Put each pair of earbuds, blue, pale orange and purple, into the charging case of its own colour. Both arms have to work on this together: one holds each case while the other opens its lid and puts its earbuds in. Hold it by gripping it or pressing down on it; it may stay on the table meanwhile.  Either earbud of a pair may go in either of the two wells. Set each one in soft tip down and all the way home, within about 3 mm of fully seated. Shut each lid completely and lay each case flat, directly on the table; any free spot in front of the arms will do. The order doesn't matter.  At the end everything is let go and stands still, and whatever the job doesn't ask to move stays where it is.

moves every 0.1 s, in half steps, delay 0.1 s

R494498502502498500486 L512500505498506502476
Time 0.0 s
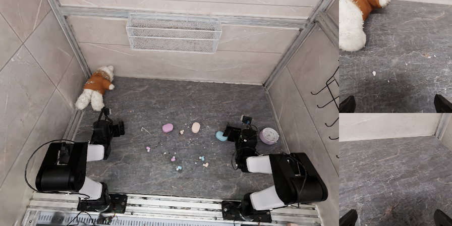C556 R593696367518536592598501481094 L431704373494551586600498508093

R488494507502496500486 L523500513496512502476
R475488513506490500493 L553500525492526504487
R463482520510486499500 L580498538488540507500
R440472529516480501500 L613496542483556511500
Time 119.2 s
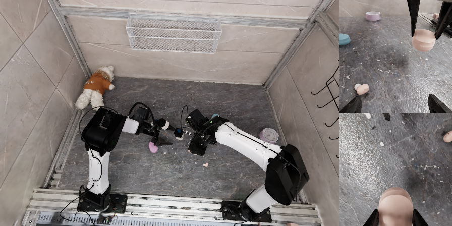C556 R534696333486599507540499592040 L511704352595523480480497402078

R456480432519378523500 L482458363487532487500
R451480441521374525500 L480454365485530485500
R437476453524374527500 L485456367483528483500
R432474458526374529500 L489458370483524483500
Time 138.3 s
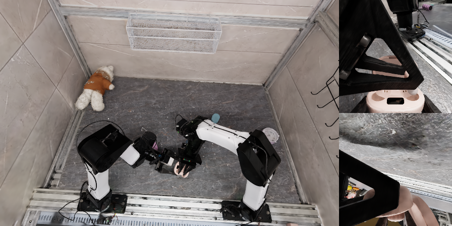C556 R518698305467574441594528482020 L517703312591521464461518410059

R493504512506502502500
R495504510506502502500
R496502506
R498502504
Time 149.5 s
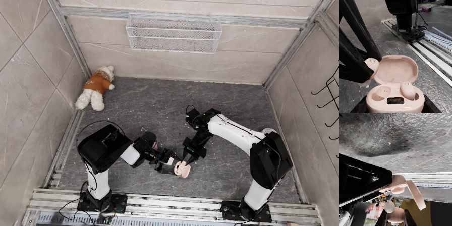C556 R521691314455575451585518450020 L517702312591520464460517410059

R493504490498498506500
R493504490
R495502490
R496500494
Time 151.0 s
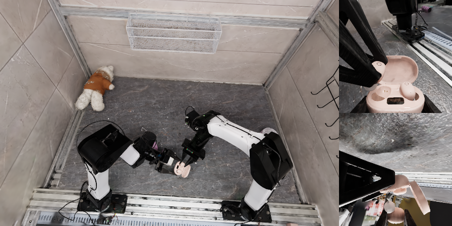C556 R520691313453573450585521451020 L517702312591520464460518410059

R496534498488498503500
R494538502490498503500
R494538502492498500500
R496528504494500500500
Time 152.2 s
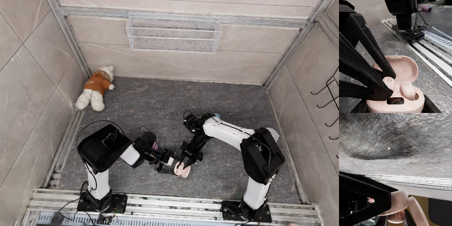C556 R519697312453569445585519451020 L517702312591520464460517410059

hold
hold
R500500502500500500514
R500500502500500500509
R502500500500500498505
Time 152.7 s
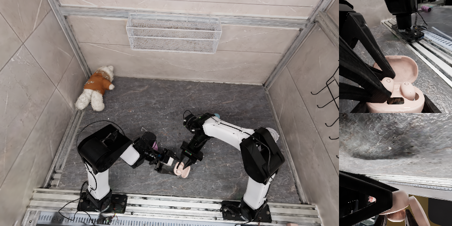C556 R519697312453569445585520451023 L517702311591520464460517410059

hold
hold
hold
R506490504
R510478507
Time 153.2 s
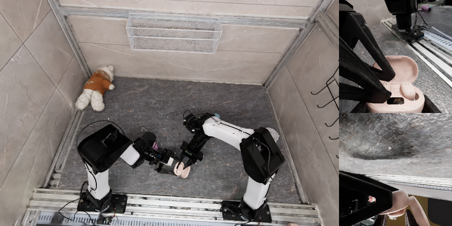C556 R519697312453569445585520452024 L517702311591520464460517410059

R523452515504500498500
R537432518508498498500
R550420531532490498532 L501494518496494502490
R560414539556482497532 L502486532492490500490
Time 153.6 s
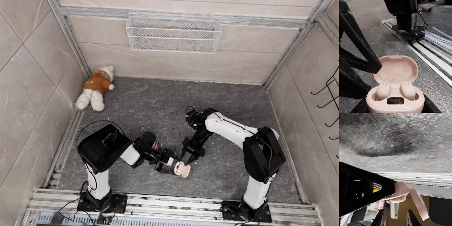C556 R520693315453570446585519450028 L517702312591520464460518410059

R569422552580476492517 L500472564484482501490
R576434568591474487500 L499460584476474499490
R579464580593478481500 L495452598470472498490
R575486592591480477500 L492446599468472496490
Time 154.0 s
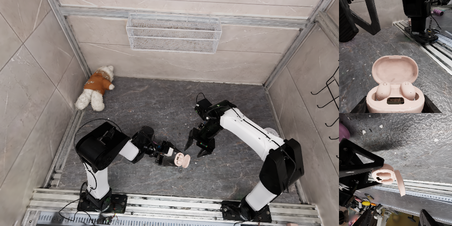C556 R530681324459586470589531467059 L517698323595517473470514405059

R544520578573486482500 L489452585468476496490
R515546561553488485500 L488460569470480496490
R496544542534492492500 L492476542476488497490
R486528535526494499500 L495486524482492499490
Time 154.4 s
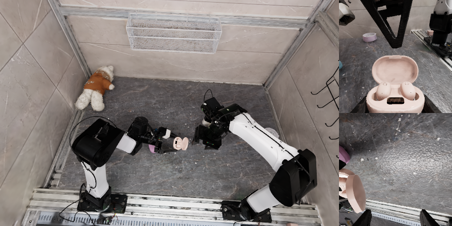C556 R538684332469595494594529481059 L515690337598511485484503401059

R485512527520496501500 L499496510486498501490
R489508519514496501500 L500502504490498501490
R493504512510498501500 L500502502494500500490
R494504508508498502500 L500504502
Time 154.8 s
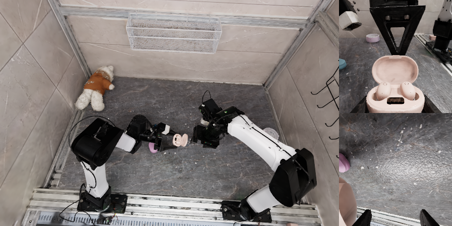C556 R537686335470595500594530484059 L514688339599510486486499401059

R494504506508498502500 L500506502
R496504506506498500500 L500506502
R496502504506498500500 L502506502
R496498504 L500504502
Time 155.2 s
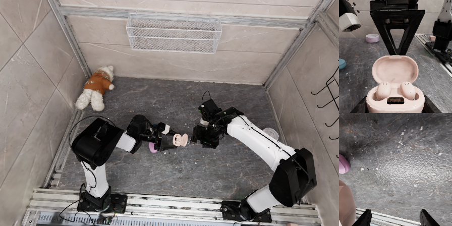C556 R537687335470595501594530485059 L514688339599510486486498401059

R498498502
hold
R500496500
R500496498
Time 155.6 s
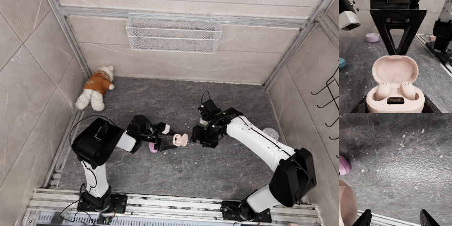C556 R536687336470595502594530486059 L514689339599510486486497401059

R500496498
R500496498
R500496498
R500496498
R500496500
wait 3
R480496505498500502500
R461494512496500504500
R441490517
R429490520
R435500516494504500500
R445504511494506498500
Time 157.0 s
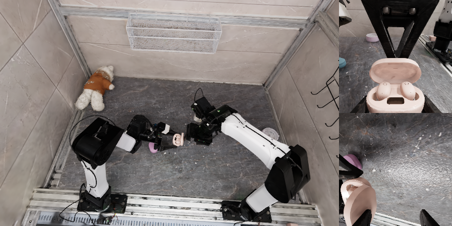C556 R528684337468595503594532489059 L514689339599510486486497401059

R463508510494506498500
R478510507494506498500
R490510507494506498500
R492508508494506498500
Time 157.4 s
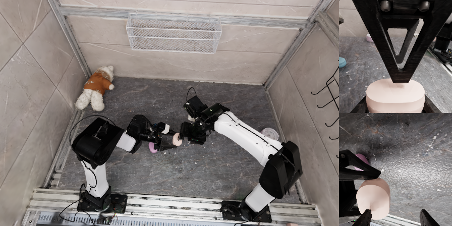C556 R523684338468595502594533489059 L514689339599510486486497401059

R479498511496504498500
R463490512496504498500
R457496512
R461510510494504498500
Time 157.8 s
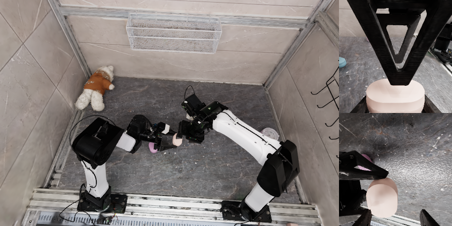C556 R519681338467594503594533489059 L514689339599510486486497401059

R476530507494506496500
R484544507494506496500
R488536509496506496500
R490532509496504496500
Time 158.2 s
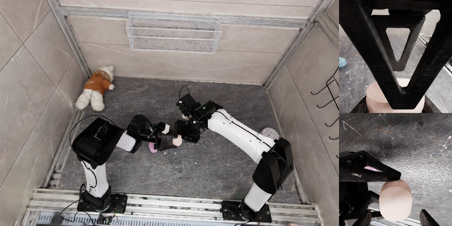C556 R516682339467594502594533488059 L514689339599510486486497401059

R492528508496504496500
R494526508496504496500
R494524506496504498500
R494524506496504496500
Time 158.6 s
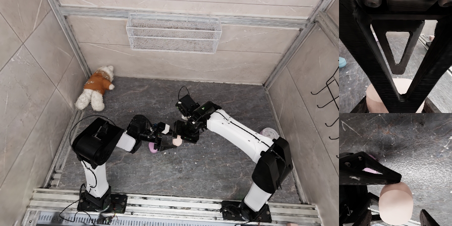C556 R515683339467594502594533488059 L514689339599510486486497401059

R496520504
R498512502
hold
hold
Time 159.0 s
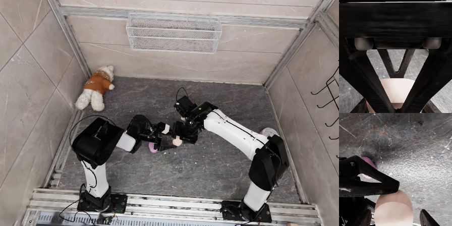C556 R515686339469595500594531486059 L514689339599510486486497401059

hold
hold
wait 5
R500498502500500502476
R500498502502500502476
